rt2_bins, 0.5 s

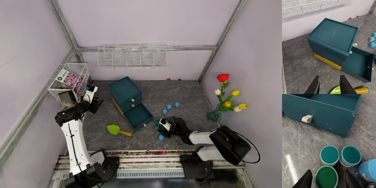R 222 -95 35, 43 70 -57, 85 -53 0, 48. L 281 306 330, 75 -42 -51, -48 -88 1, 34. Camera -126 70 891, 62 -2 -78, -2 -100 1

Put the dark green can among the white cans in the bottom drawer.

0 128 128 128 128 126 128 181 128 128 128 128 128 128 158
